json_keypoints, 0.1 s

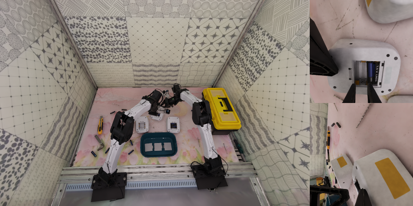R 482 -58 63, -5 83 -56, 27 -53 -80, 0. L 435 -18 71, 30 -25 -92, -86 35 -38, 18. Camera -110 63 902, 60 -7 -80, -9 -100 2
{"right": {"points": [488.2, -157.1, 130.7, 479.6, -52.6, 71.5, 485.0, -63.2, 55.5]}, "left": {"points": [398.7, 11.9, 181.2, 418.7, -11.3, 63.6, 451.4, -24.6, 78.0]}}

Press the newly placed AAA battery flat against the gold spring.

{"right": {"points": [487.0, -159.1, 124.4, 479.3, -56.0, 62.7, 484.4, -67.0, 46.8]}, "left": {"points": [398.2, 12.1, 169.6, 416.7, -8.0, 51.2, 449.1, -21.4, 64.5]}}
